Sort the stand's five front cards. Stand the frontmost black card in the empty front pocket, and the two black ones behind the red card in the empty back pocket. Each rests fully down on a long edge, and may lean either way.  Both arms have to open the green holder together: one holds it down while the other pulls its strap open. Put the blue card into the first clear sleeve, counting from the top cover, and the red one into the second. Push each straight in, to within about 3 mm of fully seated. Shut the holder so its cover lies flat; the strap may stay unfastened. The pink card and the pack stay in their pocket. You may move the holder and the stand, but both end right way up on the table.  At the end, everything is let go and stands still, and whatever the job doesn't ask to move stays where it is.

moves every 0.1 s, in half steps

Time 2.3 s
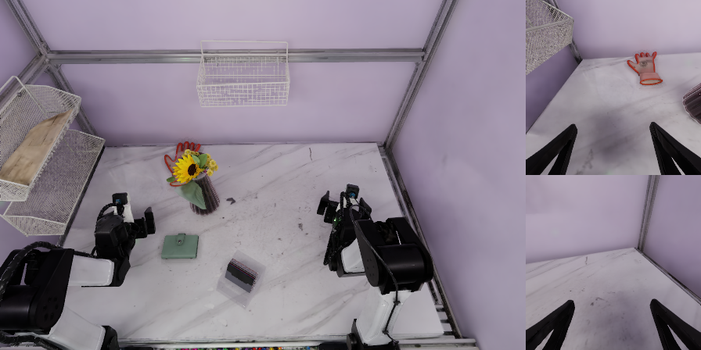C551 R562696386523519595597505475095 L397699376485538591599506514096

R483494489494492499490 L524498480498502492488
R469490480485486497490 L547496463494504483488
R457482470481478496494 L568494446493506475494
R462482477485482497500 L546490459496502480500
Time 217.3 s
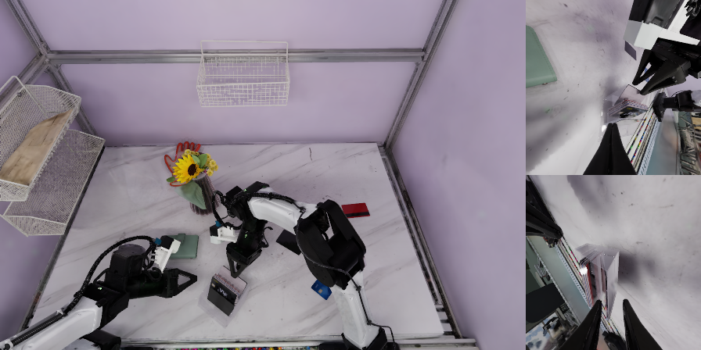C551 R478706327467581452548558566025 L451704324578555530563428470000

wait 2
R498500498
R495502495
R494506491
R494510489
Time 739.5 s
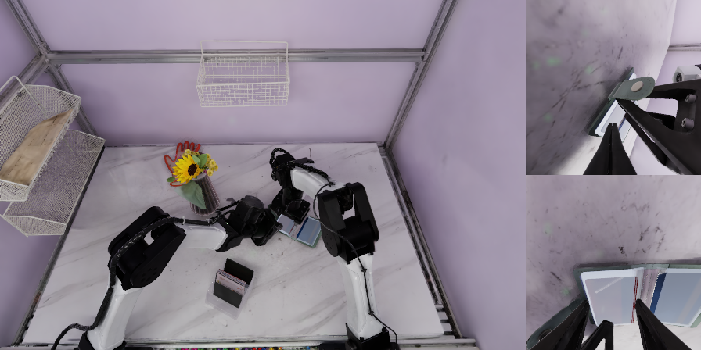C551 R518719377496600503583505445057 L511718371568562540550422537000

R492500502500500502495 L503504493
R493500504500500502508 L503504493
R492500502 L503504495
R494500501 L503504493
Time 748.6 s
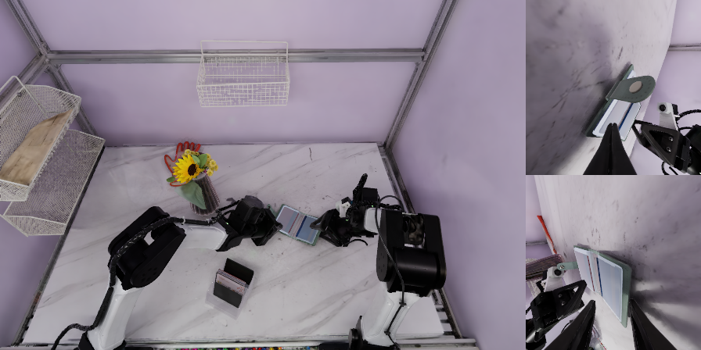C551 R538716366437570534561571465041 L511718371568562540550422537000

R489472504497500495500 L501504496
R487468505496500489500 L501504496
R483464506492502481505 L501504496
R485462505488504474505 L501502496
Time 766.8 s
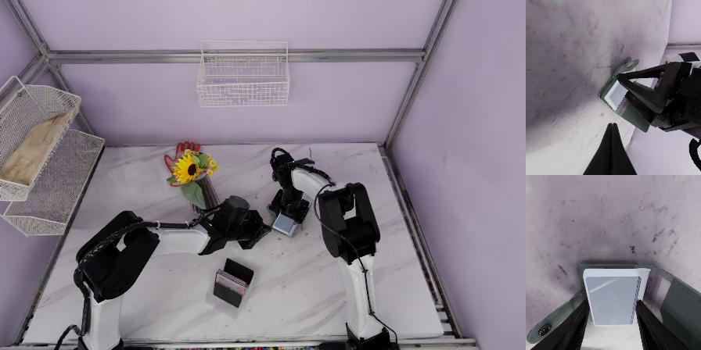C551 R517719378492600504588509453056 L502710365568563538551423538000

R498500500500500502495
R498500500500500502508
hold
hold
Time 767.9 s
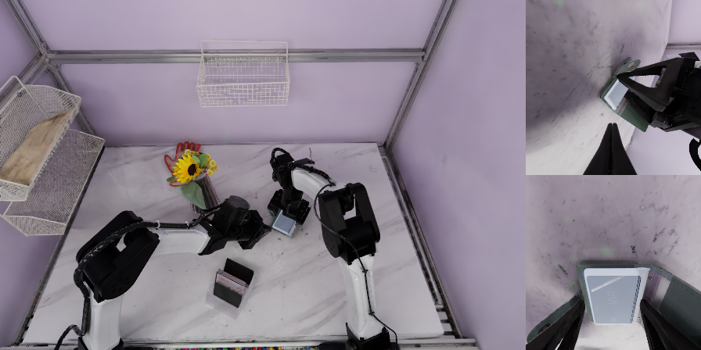C551 R517719378492600504588509453066 L502710365568563538551423538000

R500500500500500500495
R500500500500500500495
hold
hold
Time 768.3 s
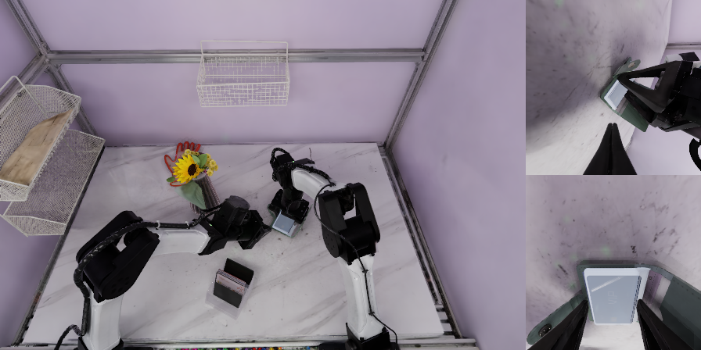C551 R517719378492600504588509453059 L502710365568563538551423538000

hold
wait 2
R500500500500500500507
R500500500500500500507
R500492500500500500506
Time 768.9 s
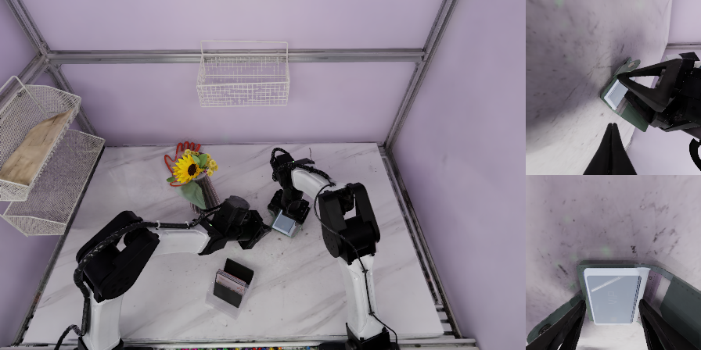C551 R517719378492600504588509453066 L502710365568563538551423538000

R498484500
R498468502
R498452502
R498436500
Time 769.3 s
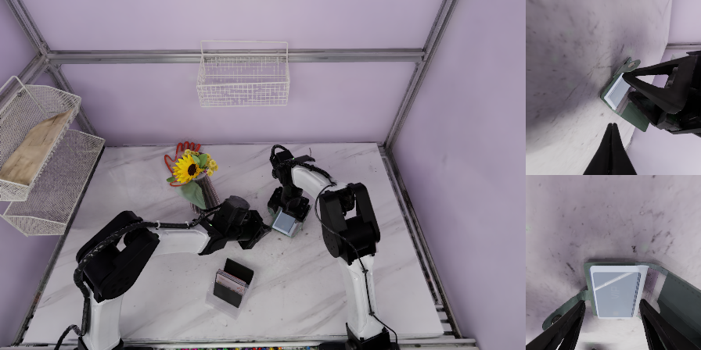C551 R516716379492600505588509453067 L502710365568563538551423538000

R499428496
R500424492
R499426488
R501438485493500497500
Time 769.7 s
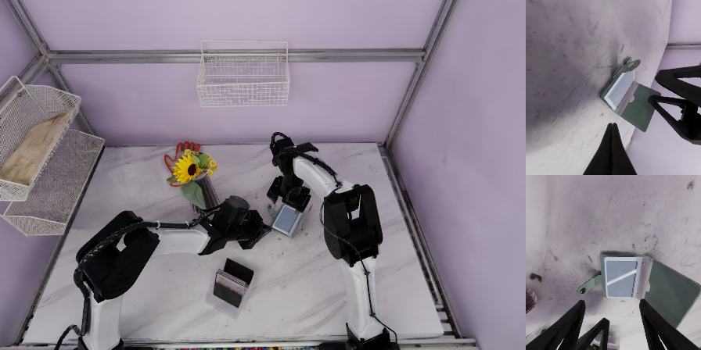C551 R516704381491599507587511453067 L502710365568563538551423538000

R502448483493500497500
R504468483493500497500
R504484483493500497500
R503492487
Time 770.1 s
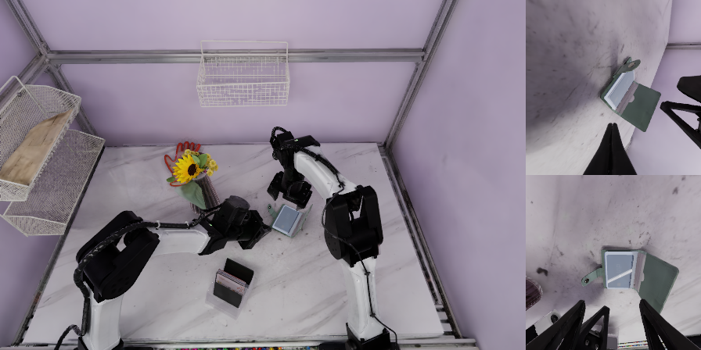C551 R516700379492600505588510453067 L502710365568563538551423538000

R502494491
R501494496
R499494496
R500494498
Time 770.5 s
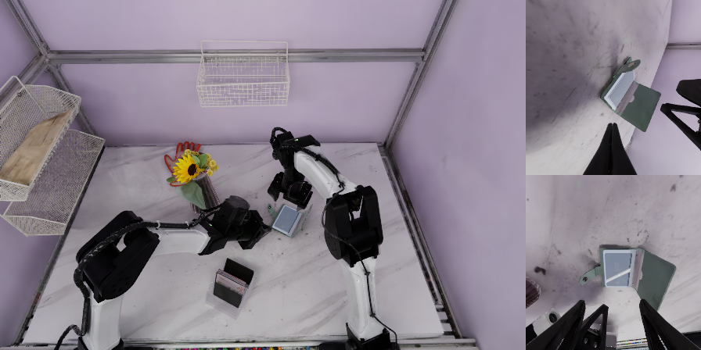C551 R516699379492600504588509453067 L502710365568563538551423538000

R500496498
hold
hold
hold
hold
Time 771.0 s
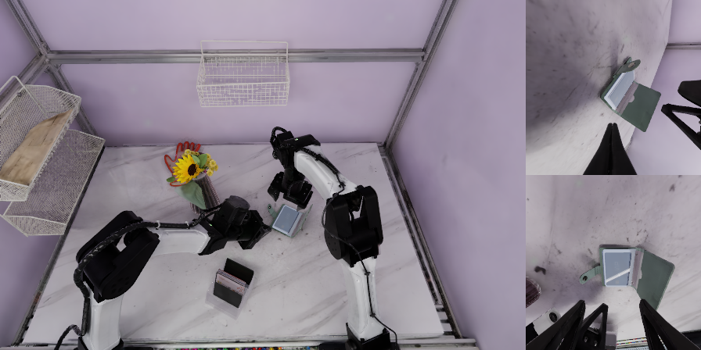C551 R516699379492600504588509453067 L502710365568563538551423538000

R520500496503500505480
R541500491506500511480
R556502486507500515469
R570504493510500518479
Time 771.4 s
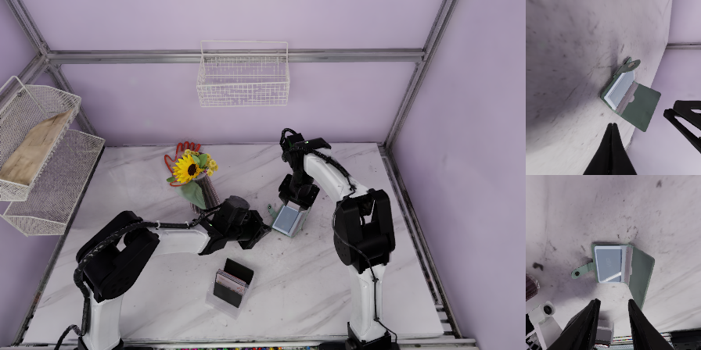C551 R522697375488599505586513451033 L502710365568563538551423538000

R567508498512498520471
R559514498512494520481
R548518496513494524481
R542520495516492527491
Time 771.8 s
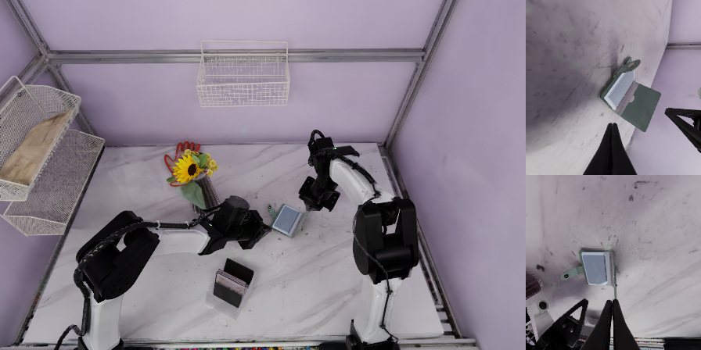C551 R533697373479597510584523451000 L502710365568563538551423538000

R534526495519492531500
R524530497521492532500
R508538507520492526500
R497542513517492521500
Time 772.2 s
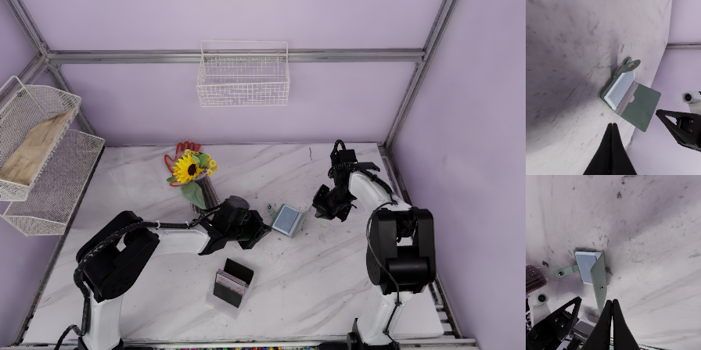C551 R538702370467593516580536452000 L502710365568563538551423538000

R480540523513492514500
R473536526508494510500
R466528530505496503500
R459530527498498498500
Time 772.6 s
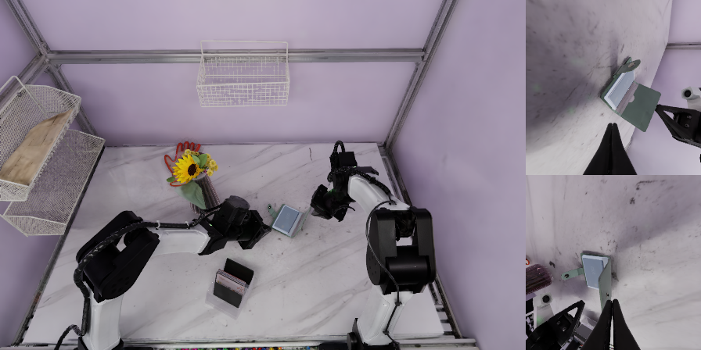C551 R535703373464591521580542457000 L502710365568563538551423538000

R451528527492498493500
R456524532489502488500
R463524528486504485500
R466530522484504481500
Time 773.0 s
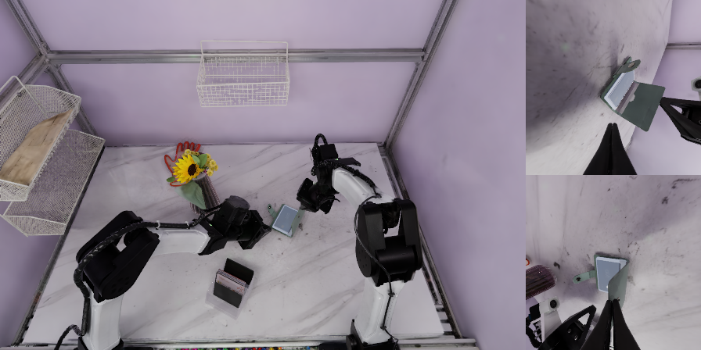C551 R527701378467592519582538458000 L502710365568563538551423538000

R468542515482504481500
R470550513481506480500
R474556512481506480500
R478560511483506479500
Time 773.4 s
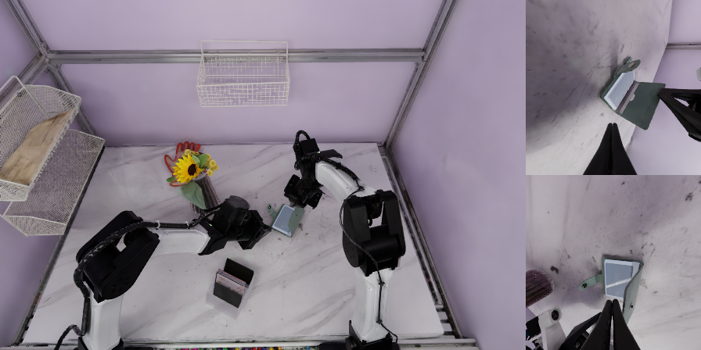C551 R520703381474595515585530456000 L502710365568563538551423538000

R489554506486504485500
R495554503486504485500
R497554505487504486500
R493554508489504486500
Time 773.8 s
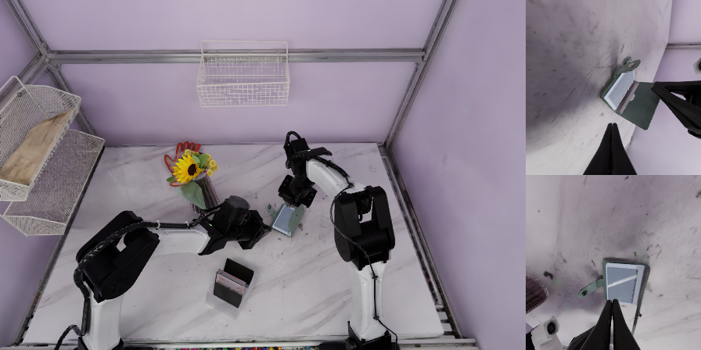C551 R518706383479597512586524455000 L502710365568563538551423538000

R493556504487502486500
R496554499487502488500
R498554500489502488500
R502552500489502488500
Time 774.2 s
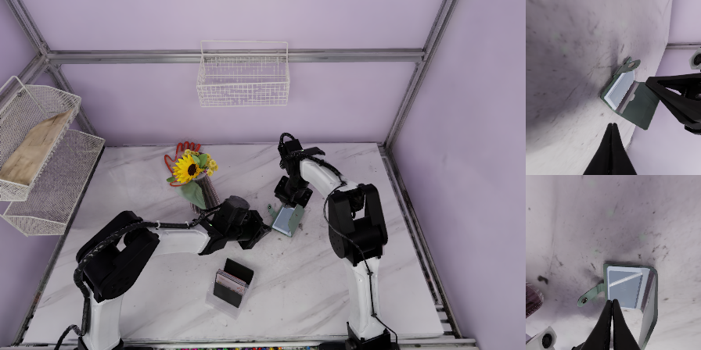C551 R516709384483598511586520454000 L502710365568563538551423538000

R500550502492502490500
R500550500490502490500
R502546498492502491500
R504544499492502493500
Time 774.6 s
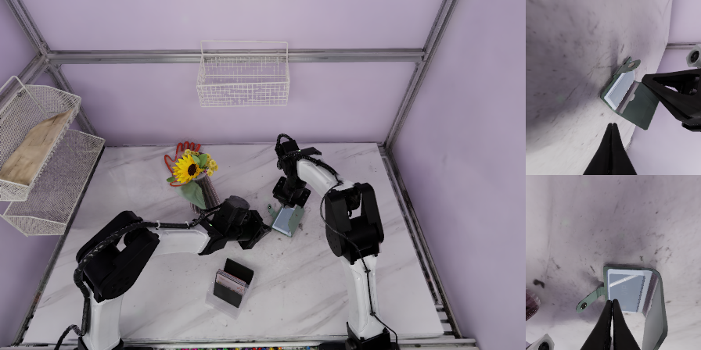C551 R516710384484598510587518454000 L502710365568563538551423538000

R503540497492502493500
R505540497492500493500
R505540497492500493500
R503540497492500493500
R503536497493500495500
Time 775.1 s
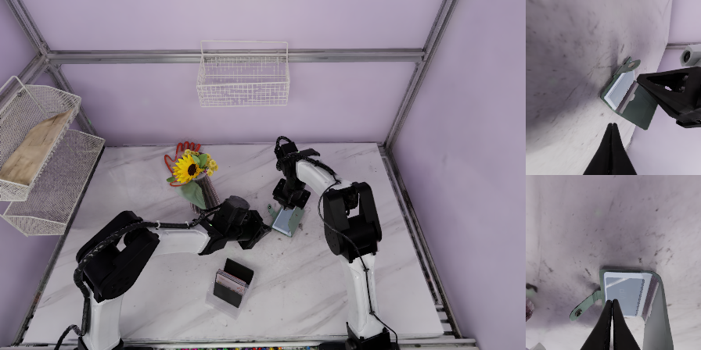C551 R516714384486599507587515453000 L502710365568563538551423538000

R502522500
R500506502
R499496504
R498496502
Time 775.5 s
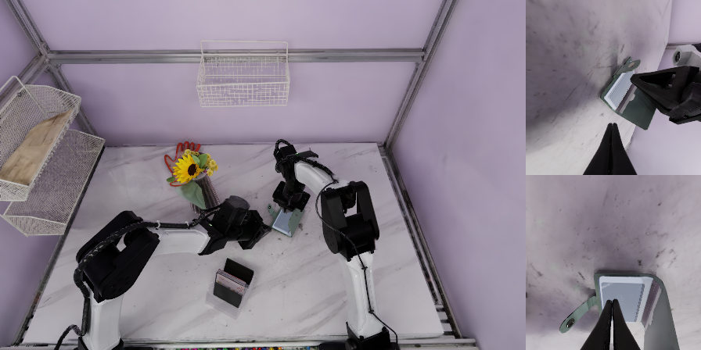C551 R516716383487599506587514453000 L502710365568563538551423538000

R498496502
hold
hold
R498480502
R497462505
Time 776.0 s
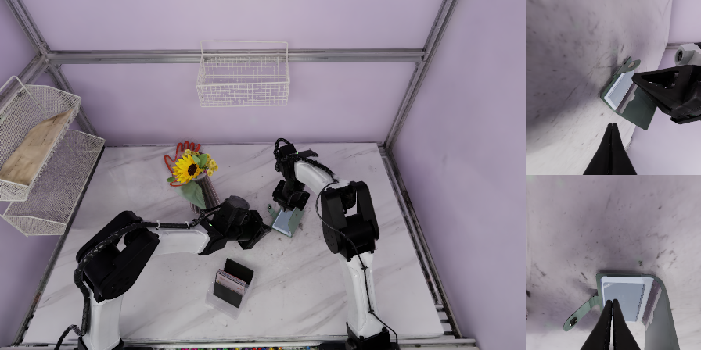C551 R516714384487599507587515453000 L502710365568563538551423538000

R498442502
R501436496
R507436484
R512432479493500497500
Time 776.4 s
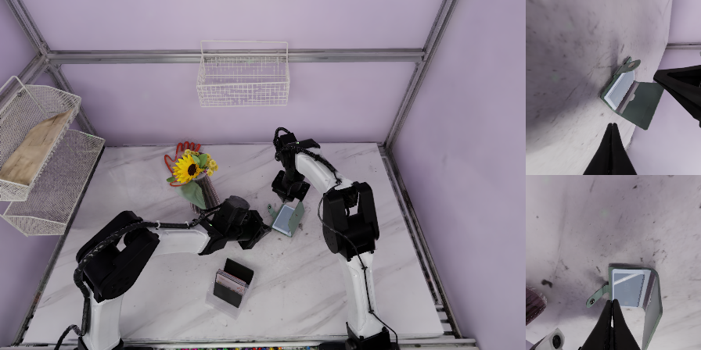C551 R515705387487599509587516453000 L502710365568563538551423538000

R528444469497500503500
R543452462499500506500
R558466455503500512500
R565470461508500517500
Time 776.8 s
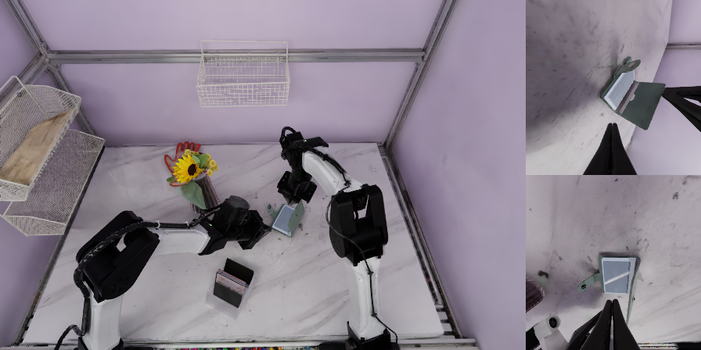C551 R521701380486599506586515452000 L502710365568563538551423538000

R561482470512498518500
R549490479514496519500
R530504487514494519500
R519514494514494517500
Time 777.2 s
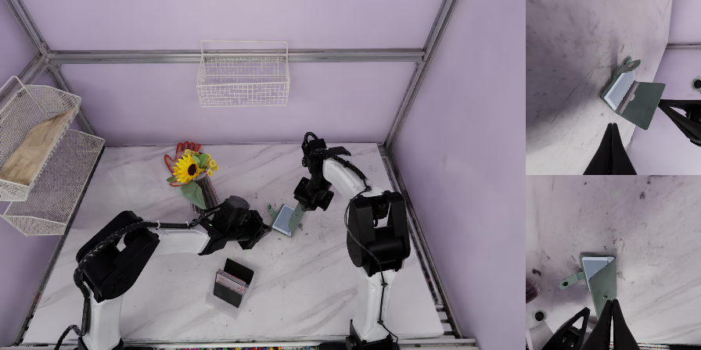C551 R530703376480598508585521451000 L502710365568563538551423538000

R508524500514494515500
R501530506514496515500
R498514509513496512500
R492508512513496512500
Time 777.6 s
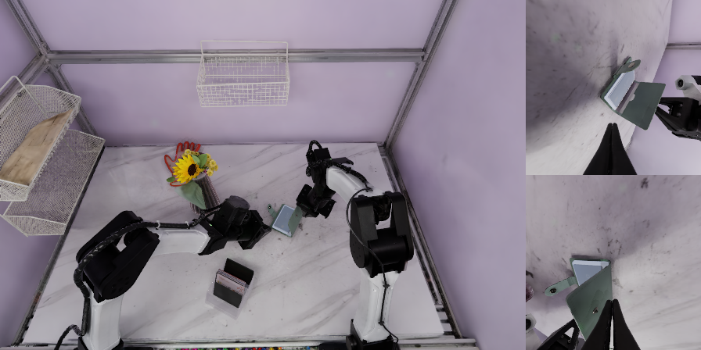C551 R530709375477597510584525452000 L502710365568563538551423538000

R487506515512498510500
R482508512508498507500
R477506509503498505500
R481504508
